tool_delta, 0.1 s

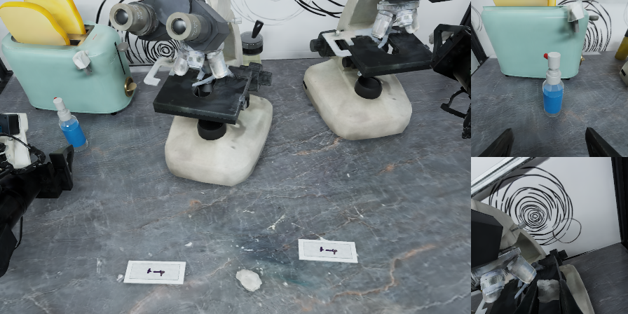R 343 325 554, -6 2 100, 91 42 5, 23. L -341 477 440, 4 23 97, 100 -1 -3, 72. Camera 553, -1 75 66, 100 2 0

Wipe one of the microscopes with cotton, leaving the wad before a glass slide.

R481509499500498501493 L500500500500500500499
